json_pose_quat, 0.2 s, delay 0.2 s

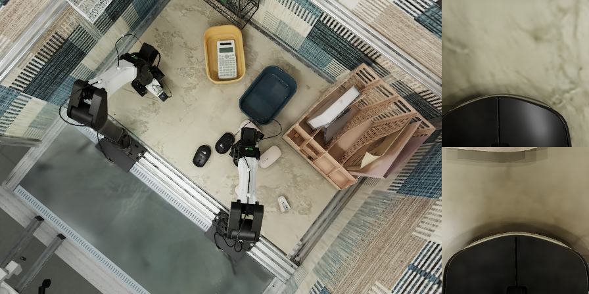R 268 -139 19, -1 0 -100, 3 -100 0, 62. L 268 366 20, -2 0 -100, -99 15 2, 81. Camera 202 -97 1187, 3 5 -100, 62 -79 -2
{"right": {"position": [0.268, -0.139, 0.019], "rotation": [0.000, 1.000, 0.015, -0.003], "gripper": 0.062}, "left": {"position": [0.268, 0.366, 0.020], "rotation": [0.007, 0.654, -0.757, -0.005], "gripper": 0.081}}

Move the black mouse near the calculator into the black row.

{"right": {"position": [0.259, -0.145, 0.049], "rotation": [-0.005, 0.999, 0.026, -0.019], "gripper": 0.076}, "left": {"position": [0.267, 0.367, 0.015], "rotation": [0.016, 0.660, -0.751, -0.011], "gripper": 0.045}}
